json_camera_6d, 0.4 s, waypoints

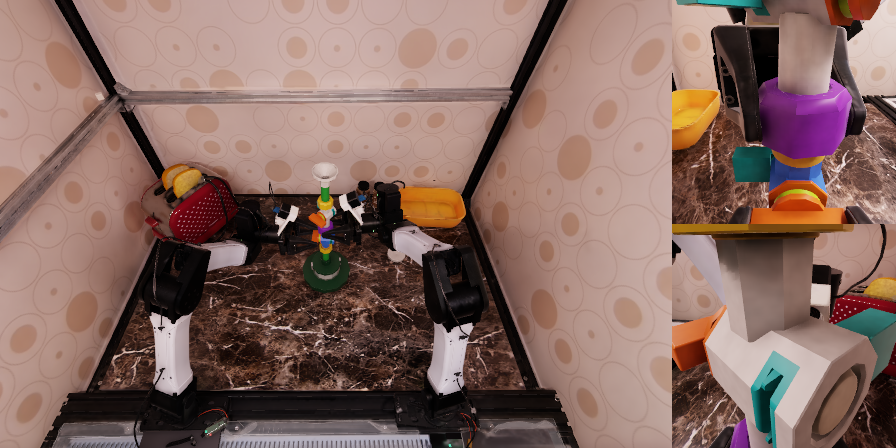R -26 9 832, -99 11 -4, -11 -76 64, 40. L -63 37 870, 100 7 -3, -7 74 -67, 45. Camera 878, 1 -64 -77
{"right": {"position": [-0.026, 0.009, 0.832], "rotation": [-0.034, -0.642, -0.766, -0.109, -0.759, 0.642], "gripper": 0.040}, "left": {"position": [-0.063, 0.037, 0.870], "rotation": [0.024, -0.666, -0.745, -0.072, 0.743, -0.666], "gripper": 0.045}}

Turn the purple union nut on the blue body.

{"right": {"position": [-0.027, 0.008, 0.835], "rotation": [-0.043, -0.640, -0.767, -0.118, -0.759, 0.640], "gripper": 0.031}, "left": {"position": [-0.063, 0.034, 0.874], "rotation": [0.021, -0.650, -0.760, -0.178, 0.745, -0.642], "gripper": 0.034}}
